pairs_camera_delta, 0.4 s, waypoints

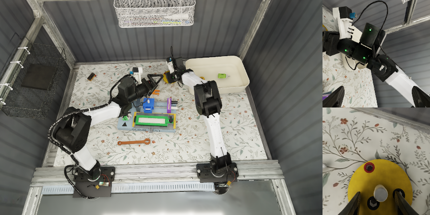R 62 -203 1189, -27 -15 95, 90 -38 20, 50. L -16 -134 923, 78 -48 39, 27 -30 -91, 92. Camera 959, -3 -50 -86

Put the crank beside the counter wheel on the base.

R: position x=-4 y=-13 z=+0 rotation rx=+2.1 ry=-1.1 rz=-0.5 grip=-1 | L: position x=+0 y=+0 z=+0 rotation rx=+0.0 ry=+0.1 rz=+0.0 grip=+1
